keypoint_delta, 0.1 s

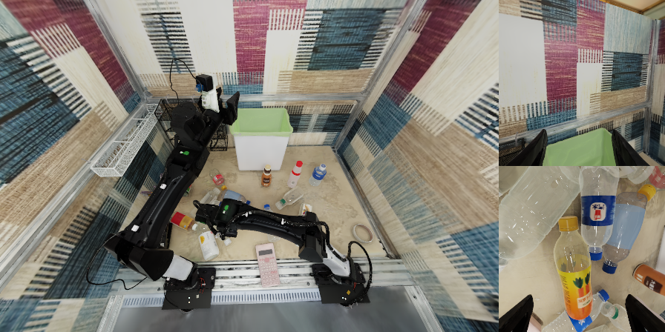R -79 662 246, 0 90 43, 16 -42 89, 89. L -70 239 485, 42 -29 86, 90 2 -43, 61. Camera 795, -1 78 62, 100 1 0

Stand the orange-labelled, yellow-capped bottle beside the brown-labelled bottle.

R502509492525503495512497504 L501502502496502502504502498
